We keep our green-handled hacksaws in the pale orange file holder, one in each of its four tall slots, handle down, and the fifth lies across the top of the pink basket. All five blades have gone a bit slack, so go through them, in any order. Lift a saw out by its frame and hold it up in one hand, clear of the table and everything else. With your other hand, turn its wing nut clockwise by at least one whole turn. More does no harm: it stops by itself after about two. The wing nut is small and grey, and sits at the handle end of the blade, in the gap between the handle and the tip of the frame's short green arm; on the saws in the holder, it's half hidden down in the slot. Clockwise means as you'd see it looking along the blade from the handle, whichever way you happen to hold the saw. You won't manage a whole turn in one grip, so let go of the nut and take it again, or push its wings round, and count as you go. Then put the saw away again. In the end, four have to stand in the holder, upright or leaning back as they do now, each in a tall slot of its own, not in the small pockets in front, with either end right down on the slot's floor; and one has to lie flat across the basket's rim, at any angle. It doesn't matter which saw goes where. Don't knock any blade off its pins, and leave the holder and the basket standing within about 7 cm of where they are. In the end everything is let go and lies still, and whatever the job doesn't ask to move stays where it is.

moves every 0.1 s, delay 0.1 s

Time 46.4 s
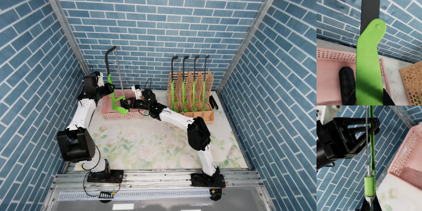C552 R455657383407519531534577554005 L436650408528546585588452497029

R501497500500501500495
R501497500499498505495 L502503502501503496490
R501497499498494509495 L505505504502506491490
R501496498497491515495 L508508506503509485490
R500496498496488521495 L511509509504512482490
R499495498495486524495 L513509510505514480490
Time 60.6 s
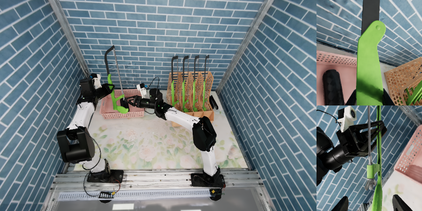C552 R462653382404513525525580554060 L437649408539533586576436490028

hold
hold
hold
R500498500
R500498500
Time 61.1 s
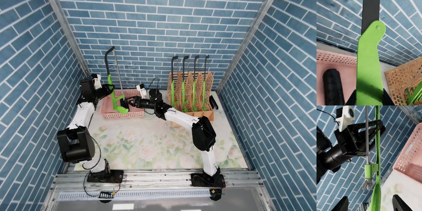C552 R462654382404514525525581553060 L437650408540533586576436490028

R500498500
R500498500
R495497499503503496490 L498497499500498504490
R490496499504506493490 L496495497499496508490
R487497500505508488494 L494492495497493512490
R487496504506509485500 L493488492497491515490
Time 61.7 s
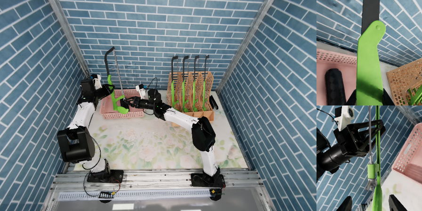C552 R459653381405517528530579554050 L436652408536537586579438494028

R489502509505510485500 L492481492498492515490
R491508511504509485500 L492477491500493515490
R493508507503506489490 L497480491500496511490
R498507503502503492490 L499482491501498507490
R501502502501502495494 L499484493501499505490
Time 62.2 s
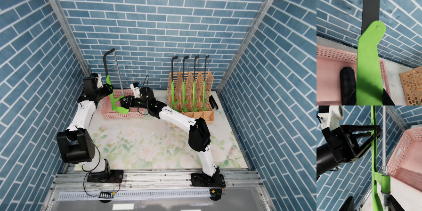C552 R455654383411528537545572554041 L434651408524545586586449503028

R502497501502501497500 L499483494502499504490
R501495501 L499480495503500503490
R501495500 L500479496504500503490
R500495500501500499494 L500479496505500503490
R500497500501500500494 L500484497504500502490
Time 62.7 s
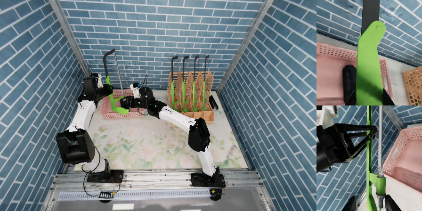C552 R455654383412529538547570554037 L434649406522545586587451504028

L500492498
hold
L500506501
L500506501
R500501500500500500466 L500506501
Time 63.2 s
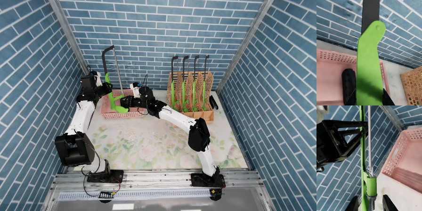C552 R455653384412529538547570555034 L434646406522543588588452502028

R500501499500500500466 L500505501
R500501499500500500486 L500505501
R500500499500499500494 L500505501
R500500499500499500494 L500505501
R500500499500499500494 L500505501
R500499499498496505494 L502508504500503495490
R500499499497493510494 L504511506502507490490
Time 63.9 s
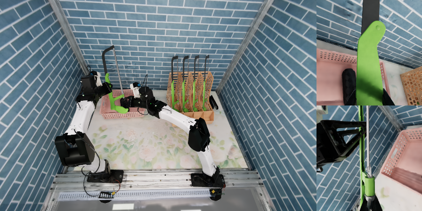C552 R455654384412529538547569554006 L434646406522543588588452502028

R500498498496490516494 L508513508504511484490
R499496497495487520494 L513513509505514479490
R499491496495485523494 L515508510507515477490
R498487495496484525494 L516503510509515476490
R498486495496484525494 L517500509509516476490
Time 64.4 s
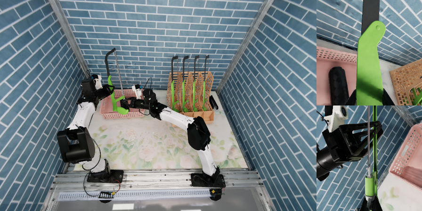C552 R455657384405514526526581553006 L437652409540534585576436491028

R499486495496484526494 L518499508509516476490
R499485495495485526494 L519498507509517476490
R500486494495485526494 L520497505509517476490
R502486493495485525494 L520497504508516476490
R503486493495485525494 L520495503508515476490
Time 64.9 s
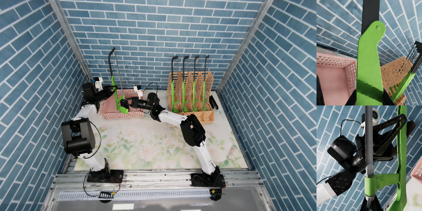C552 R454656384402487511494587549006 L441656413559513579553419474028

R502485493496486522494 L518492501508513478490
R503485493497487519494 L516489500507511481490
R503485493498490514494 L513489498505508486490
R504487494499493510494 L510490497504506490490
R503491496499495506537 L506494497502504494490
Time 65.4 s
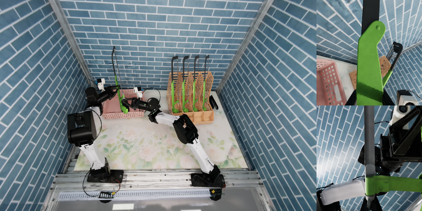C552 R454653383406466501470585544006 L445654414570494572532413462028

R501495497499496503537 L503499498500502496490
R500499500499498501525 L500504499498501497490
L499507501497499498490
L499508501497499498490
R500501502 L499508501497499499490
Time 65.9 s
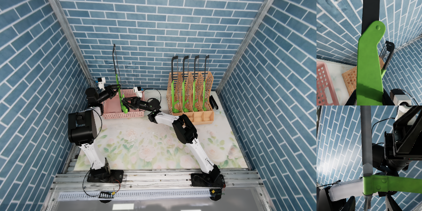C552 R454652382407464498466584543041 L446653413572491569528413460028

R502502502500503494512 L495505500497496505490
R503503503502506489512 L491501499496493510490
R507503503503510483513 L487498496495489516490
R511493501506512481507 L484489493496487520490
R515482500509513480500 L484481490498487523490
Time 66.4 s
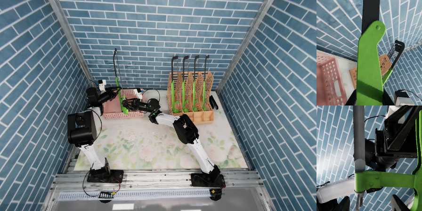C552 R454659382403478502481589542059 L445657413567504574538412470028

R516481501511514480500 L483481491498487524490
R516490502509515478500 L482483492497487525490
R515501502507515476500 L483486490495487525490
R513507503506515475500 L484485489495487525490
R511506501506515475500 L484482487495488525490
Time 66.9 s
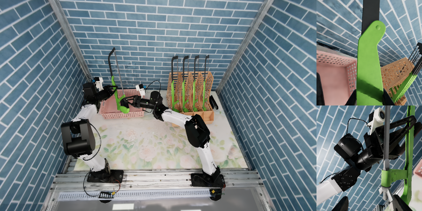C552 R459652382401499515507585552059 L439655411549525584564425485028

R508504498506515475500 L488478486496489524490
R506498497507514476500 L490476485496490523490
R507490497507510482500 L493477487498493518490
R509487498507509485500 L493476487499494517490
R511487499507509486500 L494476488500494516490
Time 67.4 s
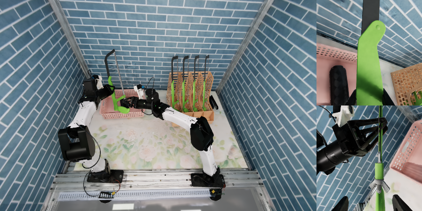C552 R459656382406521527533578553059 L436654409532541585580440500028

R510486499507509486500 L495473488500494516490
R509483496506507489500 L496470489502496513490
R509482496506507489500 L496466489503496513490
R509483497506508488500 L495466489503495513490
R509482497506506491500 L497468490504497511490
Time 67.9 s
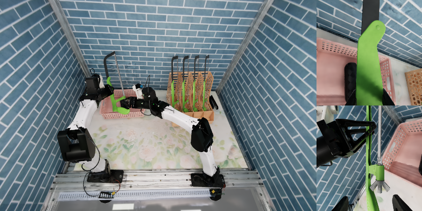C552 R459656382413533535548571552059 L434654408518551584587452510028

R509484497505504494500 L498469492505499507490
R509491497503503496500 L498471493506500505490
R509491498503502497500 L499471494506501503490
R508488497503501498500 L500470495507501503490
R507487497504501499500 L501469495507502503490
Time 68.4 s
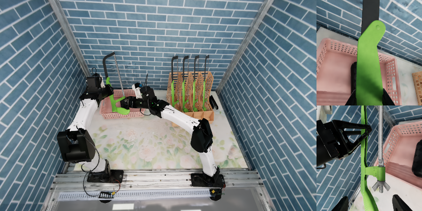C552 R460655382416538539554566552059 L433654407512554583590458514028

R506485497503501500500 L501471496507502502490
R505485497503500501500 L501479497506502501490
R503491497 L501492499
R501499498 L501503501
R499506500 L502507503
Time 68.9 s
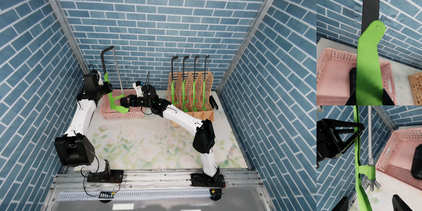C552 R462650381416536541554564554059 L434644405512548587591460510028

R499508500 L501507502
R499508500 L501507502
R499508500 L500507503
R499505500 L500507502
R499503500 L500507502
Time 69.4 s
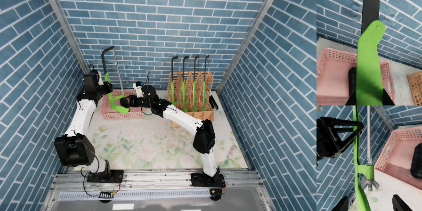C552 R462651381417537541555564554059 L434644405513548587591459509028

R499502501 L500506502
R499503501 L500506502
R499503501 L499504501
R499502501 L499503500
R499502501
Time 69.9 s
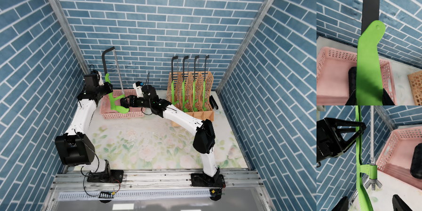C552 R462651381417537541555564554059 L434646405513549586591459509028

R499502501
R499502501
R499502501
R499502501
R499502501
R494506504498501500490
R489511507497501500490
R485510508497501500490
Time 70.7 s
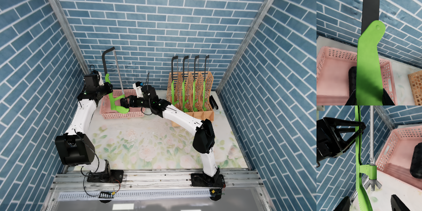C552 R461653382417538541555565553050 L434646405513549586591459509028

R484507507
R489499503499500501492
R495495501500500501494
R499494500
R500493500
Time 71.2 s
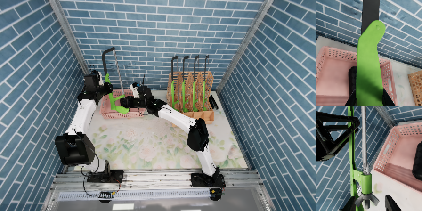C552 R457657384417539540555565552040 L434646405513549586591459509028

R500493500
R500494500
R500495500499500500494
R500498500499500500494
hold
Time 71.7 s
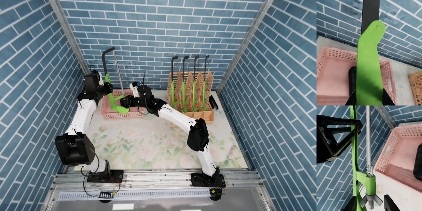C552 R457654384416538540555566552035 L434646405513549586591459509028

R500503499
R500504499
R500503500
R500503499500500499465
R500503500500500499465
R499501499500500500479
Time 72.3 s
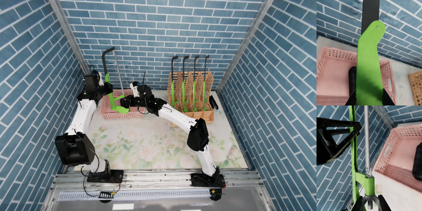C552 R457655385417538541556566551022 L434646405513549586591459509028

R499501499500500500479
R499501499500500500479
R499501499499497505490 L502502502501502496490
R499500498497494510490 L504506504503505491490
R499499498496491516490 L507509507505509484490
R501494497495488520490 L512507509507512479490
R501488496496487522490 L517501512509514476490
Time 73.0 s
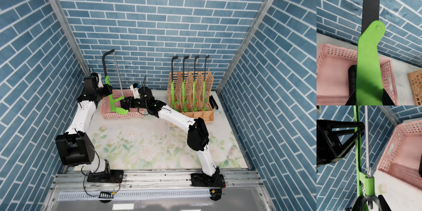C552 R455659384411531534545573551022 L433652405519547586588453506028

R503484497496487523490 L520497514510515474490
R503483496496487524490 L522496513510516473490
R502484496495487524490 L521497512510516473490
R501486497495487524490 L520499511509515474490
R500489498495487525490 L519500511508515474490
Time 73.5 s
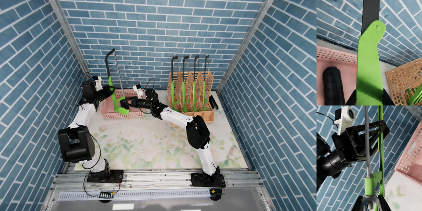C552 R456657384402508519517585550022 L437654409544530585571430488028

R501489497494487525490 L519499510508515475490
R502488496494487525490 L519498509508514475490
R503488495494488525490 L519497507508514475490
R503487495494488524490 L519495507507513475490
R503486495494488524490 L519493507507513475490
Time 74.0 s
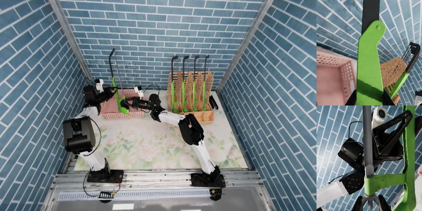C552 R455657384402481505485589543022 L442658412562508578546415472028

R504486496494487524490 L519491506507512475490
R505487496495489521490 L518490504507510478490
R505488496496490518490 L516491503505508481490
R505489496496493513490 L513492501503506485490
R504491498497495509490 L509493501502503489490
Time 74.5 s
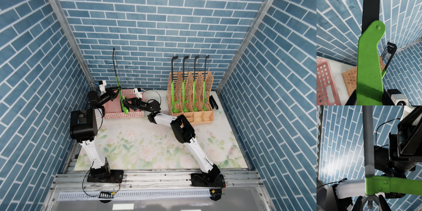C552 R455655383410458494459584535022 L447657414571486569521411460028

R503493499498498505514 L506496502500502492490
R502496501498499503512 L502499503499500495490
R501499504497500501510 L501503505497499496490
R501499504 L499507507496499497490
R501498504 L499509508495498497490
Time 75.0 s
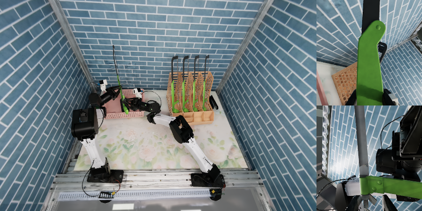C552 R455654382411454492455583532033 L448654412573480566516412456028

R501498504 L499508508495498497490
R505501504 L498506507497498498490
R509502503 L497502506498498498490
R511504503 L496500505
R511506501500501500518 L497499503
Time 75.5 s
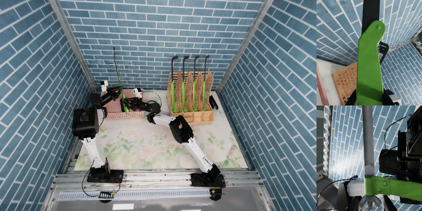C552 R455654382412453493454583531033 L448656414572481567514410460028

R512505502501501500518 L498499502
R511504500501500499510 L498499501
R511502499
R511501497
R509498496
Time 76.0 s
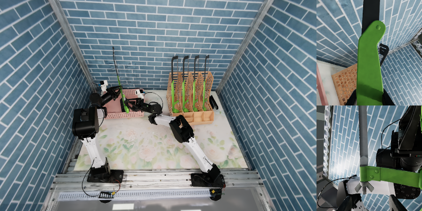C552 R458657383412453495454583531051 L448656414571481568514409460028

R507495496
R505492496
R505492496
R505492496
R505492496
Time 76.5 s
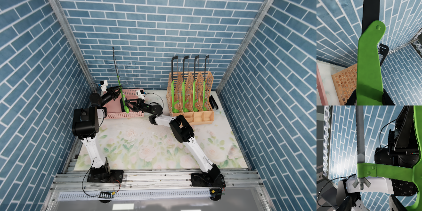C552 R459659383412454495454584531051 L448656414571481568514409460028

R504491497
R503490496
R502488496
R502489497
R501493499
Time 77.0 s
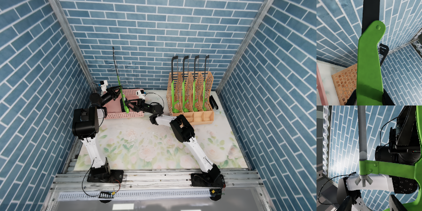C552 R460657382411454493455583532051 L448656414571481567514409460028

hold
R500503501
R499503502
R499503502
R499503501
R500502502
R499503501
R499502501
R500502501
R500502502
R508503503500504496509 L494501498497498504490
R517503504501507492509 L488501496494495506490
R529501507502512487505 L482502493490492511490
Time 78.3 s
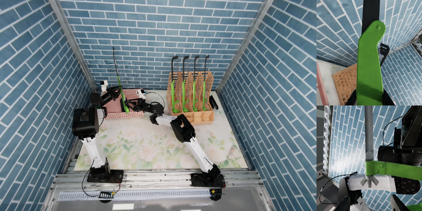C552 R462660382409458496459586531059 L448658415571484568515408463028

R538490509506515484500 L475497488488489514490
R541487509509516482500 L475498486487488517490
R540492509509516481500 L478505485485487518490
R537503509507515479474 L483516487482487518490
R535513511505515477474 L486521488480487518490
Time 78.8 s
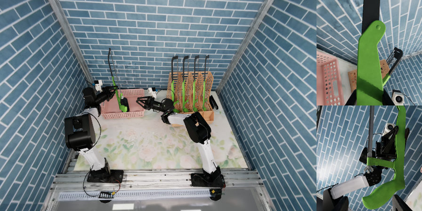C552 R479655386404476514484589543048 L440656411561507579535408481028

R536517512503515476486 L489520487481487519490
R537516513503516476500 L493515486482488520490
R539515512503517476500 L496512484484489520490
R540516512503517476500 L502511484485490520490
R541517512503517476500 L505512484485491520490
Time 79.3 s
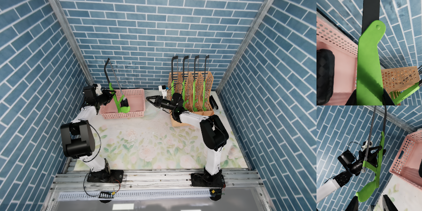C552 R495656390406501533517586547034 L436666409541540582555417513028

R542518512502517476500 L505513485485490520490
R542519511502517476500 L504512488486490520490
R543518510501517476500 L503511489487489520490
R544517509501517476500 L502510491487488520490
R546515509502517476500 L501511494487488520490
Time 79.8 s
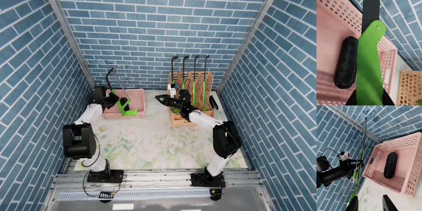C552 R512659395418523553549575544034 L440676405519565574569438537028

R547513509502518476500 L500514497486487520490
R547512508502518476500 L499521500485485519490
R547510508502518476500 L497525501483483518490
R548508508503518477500 L496524502483482517490
R549505508503518477500 L494518502485484515490
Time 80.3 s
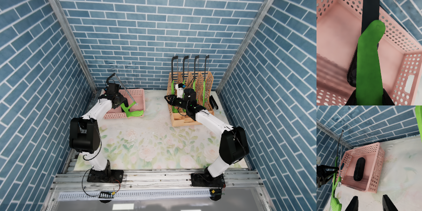C552 R529662398441541570577556531034 L444684407493579561574463556028

R550501508504518477500 L492514501488487512490
R550500508504518477500 L491520500488490509490
R551498508504518477500 L492528501487493507490
R551496508505518478500 L494530500488495506490
R551494508505518478500 L496528498489497504490
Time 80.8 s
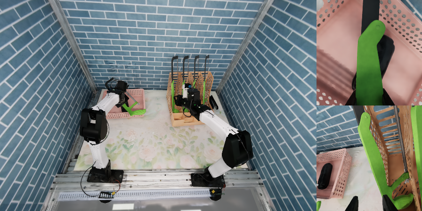C552 R547664400471551581594531514034 L443694411479585549571479568028

R551493508506518478500 L497520496491498503490
R550493508505519478500 L498513498493499503490
R550494508505519478500 L498506499495499502490
R551496508505519478500 L498503496496499502490
R551497510505519478500 L497502494496499502490
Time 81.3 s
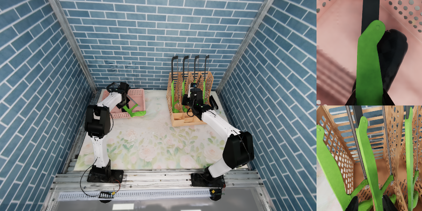C552 R563663403500550586600507496034 L443700412478587543570483569028

R550500511505519478500 L497501493497499502490
R548503514505519478500 L497501494497499502532
R545508515504518479500 L497501494497499502532
R533508512503514484500 L497501494497499502528
R528506511504512486500 L498506490495500502500
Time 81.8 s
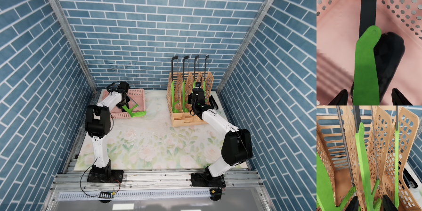C552 R582663406533542585594479473034 L443698413477586545570482570059

R524503511505511488500 L498508489494500502500
R523503511505510489500 L499508490495500501500
R521505510503509491500 L500507492496500501500
R516504508503507493500 L501506495
R513503507503506494500 L501505496
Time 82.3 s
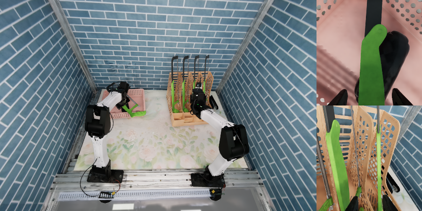C552 R589664409547534582587468463034 L442699411476588542570486570059

R511504507503505495500 L500505497
R510506507502505495500 L500504498
R511508507502505496500 L500504499
R510508507502505496500 L500502500
R509507506502504497500 L500502500
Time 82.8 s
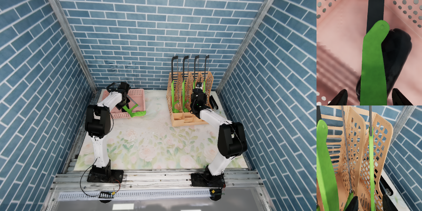C552 R592664410552529580584463459034 L442699411476588541570487570059

R506506505501503498500 L500502500
R504505503 L500502500
R503505503
R502505503
R502505503
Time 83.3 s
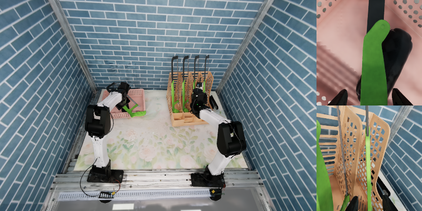C552 R594664411554527579582462457034 L442699411476588541570487570059

R501505503
R501503502
hold
hold
hold
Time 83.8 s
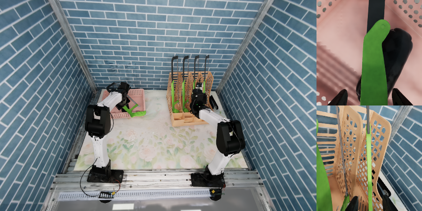C552 R594665412555527579581462456034 L442700411475588541570487570059

hold
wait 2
R505503508 L501497499501501500500
R510506516499501501500 L502493497
R517509527 L503487495503501499500
R518507532498500501500 L504481495504502499500
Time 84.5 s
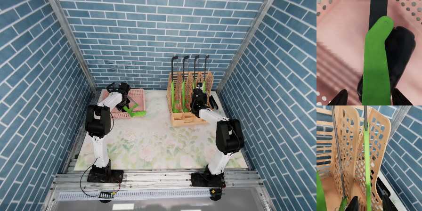C552 R598668415557528577580461454034 L443701410475589540570488570059

R513504528 L504477495505502499500
R509503525498498501500 L505467496508502498500
R505504521497497501500 L505464496509502498500
R504505519496497500500 L505464495508502498500
R502505512496497500492 L505467497508502498500
